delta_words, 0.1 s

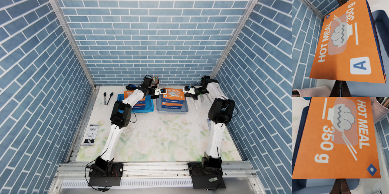R 327 743 643, -68 69 23, 5 -27 96, 0. L 136 739 660, 81 51 28, -4 54 -84, 0. Camera 876, 0 76 65, 100 -1 0

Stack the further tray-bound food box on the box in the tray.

R left 4 down 4 away 6 tipleft 2 L right 7 down 27 near 9 tipnear 3 cw 2
